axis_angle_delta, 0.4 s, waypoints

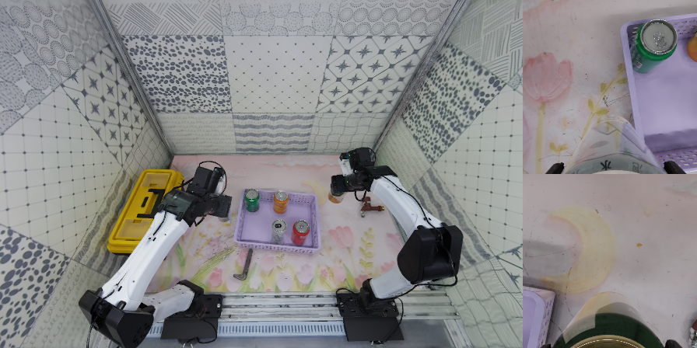R 397 -262 182, 48 4 -87, 9 -100 1, 66. L 275 207 248, 53 -13 -84, -24 -97 0, 57. Camera -111 67 888, 63 -1 -78, -1 -100 0

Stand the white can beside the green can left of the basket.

right position: 1.4 -0.7 -6.0; rotation: 0.18 -0.98 -0.07 4.2; gripper: 2.5
left position: 1.7 4.6 -9.3; rotation: -0.03 -0.27 0.96 5.6; gripper: 1.6
